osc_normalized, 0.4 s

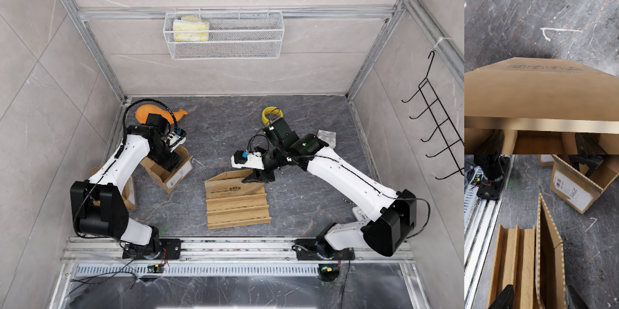R 194 -21 224, -3 71 -71, 99 11 7, 48. L 290 254 125, 16 -10 -98, -56 -83 -1, 66. Camera -150 13 922, 51 1 -86, 0 -100 -1

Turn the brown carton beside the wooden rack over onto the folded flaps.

[0.002, -0.003, 0.000, 0.003, -0.006, -0.001, 0.30, -0.003, -0.001, -0.087, -0.005, 0.002, -0.003, -0.66]
